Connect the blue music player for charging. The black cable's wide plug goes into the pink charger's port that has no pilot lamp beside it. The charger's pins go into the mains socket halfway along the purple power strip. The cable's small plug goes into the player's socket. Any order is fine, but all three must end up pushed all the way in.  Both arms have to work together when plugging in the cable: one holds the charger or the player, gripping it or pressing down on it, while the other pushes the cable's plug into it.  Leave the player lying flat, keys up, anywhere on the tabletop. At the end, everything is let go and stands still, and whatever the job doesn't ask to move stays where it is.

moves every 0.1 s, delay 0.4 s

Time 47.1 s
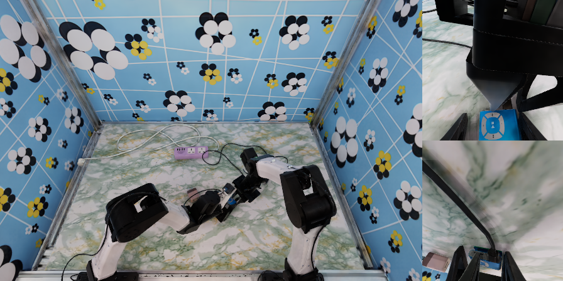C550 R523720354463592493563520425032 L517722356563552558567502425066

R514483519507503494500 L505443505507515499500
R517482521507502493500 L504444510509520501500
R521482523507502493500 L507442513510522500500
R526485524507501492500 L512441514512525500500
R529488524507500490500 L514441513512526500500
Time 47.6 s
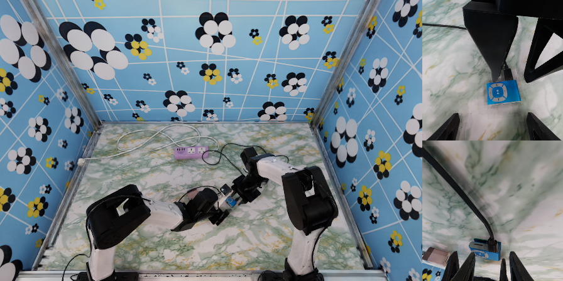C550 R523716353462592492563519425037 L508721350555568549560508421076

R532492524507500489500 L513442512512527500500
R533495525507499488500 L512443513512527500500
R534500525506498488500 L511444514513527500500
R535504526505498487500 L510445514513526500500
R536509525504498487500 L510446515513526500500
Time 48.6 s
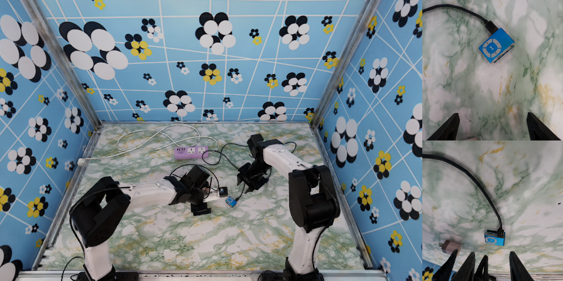C550 R530708361467594494567518428037 L496716352543588520505520402076

R537511524504497486500 L503468515509525505500
R537511525504497486500 L502468516510524505500
R538511523504497486500 L502467518511524505500
R539511523503498486500 L500468518511524506500
R539511523503498486500 L500470519511523506500
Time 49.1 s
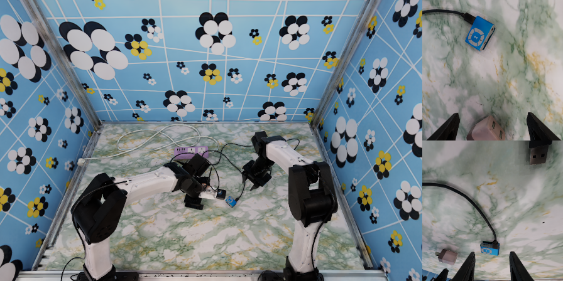C550 R536709366472596494570516430037 L491712353531594510472519406076

R539512523503498486500 L499471520511523507500
R539512522503497486500 L498472520512523507500
R540511522503497486500 L498472520511523507500
R540511522503497486500 L498473520511522507500
R540511522503498485500 L499473520511522507500
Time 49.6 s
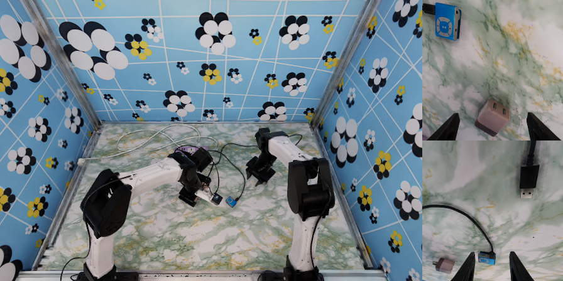C550 R542710371478597494573512433037 L485710354513599504440512421076

R540511521503498485500 L499474520511522507500
R540511521502498485500 L499475519511523507500
R538510519502498486500 L503483519511518503500
R535510517502498487500 L508489517510513499500
R533509513502499488500 L513493516509509496500
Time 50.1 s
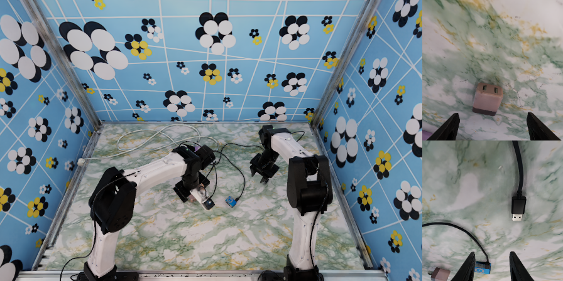C550 R548712375483598494576509435037 L478708356494600505419498441076

R531509512502499489500 L515495515508506494500
R530509513502500489500 L518495516509504493500
R529509513502500489500 L519494516509504492500
R529509513502500489500 L520493516509503491500
R529509513502500489500 L520493516509503491500
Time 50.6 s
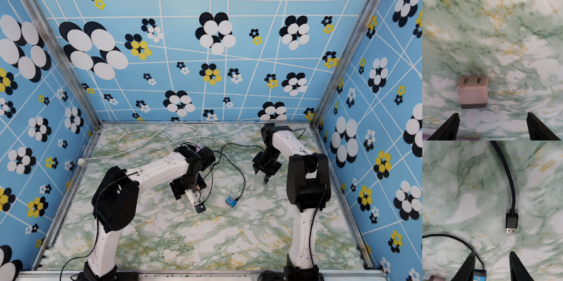C550 R551712377487599494578507437037 L474710357485599507412490453076

R529509513502500489500 L521492517509502491500
R528509512502501490500 L521489517509502490500
R527508511502501490500 L522487516509501489500
R526508511502501490500 L522485515509501489500
R526508511502501490500 L522484516509500489500
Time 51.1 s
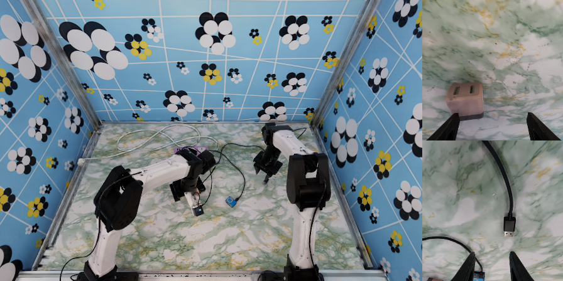C550 R552712378488599494578506438037 L473714357482598508411487456076

R526508511502501490500 L522483516509500489500
R526508511502501490500 L522483516509500489500
R526508511502501490500 L522483516508500489500
R523507510502501491500 L523483515508500489500
R517505507502500492500 L522483516509500489500
R510502506503499495500 L522483516509500489500
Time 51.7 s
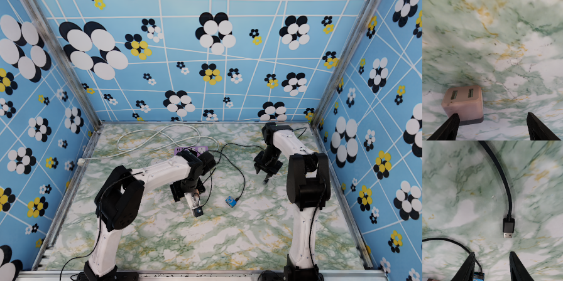C550 R553713379489599494578505438037 L473715357482598508411487457076

R507501506503499496500 L522483516509500489500
R506501505502499496500 L522483516508500489500
R506500504502500496500 L523483515508500489500
R506500504502500496500 L521483515508500489500
R505500504502500497500 L520483514508500490500
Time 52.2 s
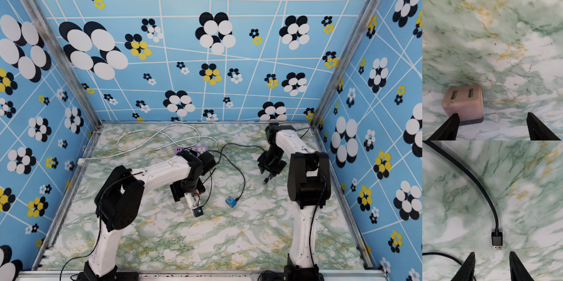C550 R558714380493600494578502437037 L473715357482598508411487457076

R505500504502500497500 L520483513507500490500
R505501504502500497500 L519483513507500490500
R505500504502500497500 L519483513507500490500
R505500504502500497500 L519483513507500490500
R505501504502500497500 L518483512507500490500
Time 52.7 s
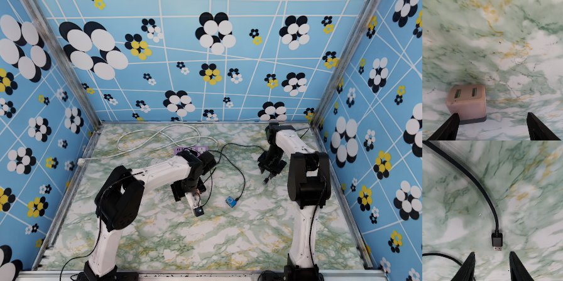C550 R558714380494600494578501437037 L474715358483598510410489457076

R505500504502500497500 L518483512507500491500
R505500504502500497500 L517484511506500491500
R505500504502500497500 L515484509505500492500
R505500504502500497500 L515483510505500492500
R504500504502500497500 L515484509505500492500
R504500503502500497500 L515484509505500492500
R503500503 L514484509505500492500
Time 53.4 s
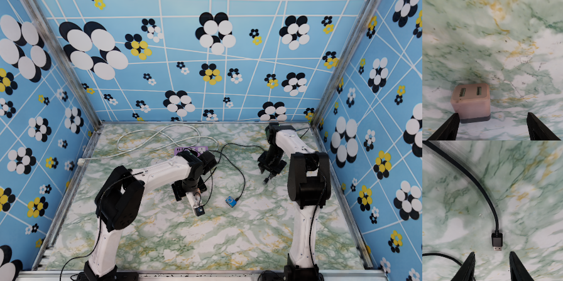C550 R558715380494600495578501437037 L475715358484598511410491457076

R503500502 L514484509505500492500
R502500501 L514484509505500492500
R502500501 L514484509505500492500
R502500501 L514484509505500492500
L513484508505500493500
L511485507504500494500
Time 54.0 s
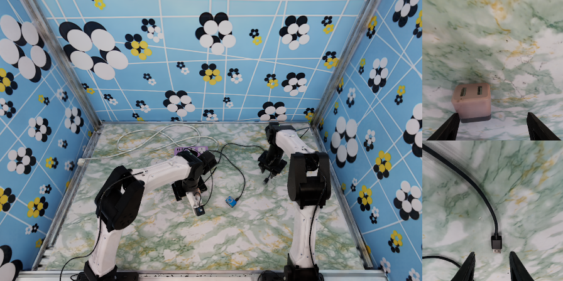C550 R559715381496600495578501437037 L475715358485598511410491457076

L507490504503500496500
L503495502
L502497500
L501497500
L501497500
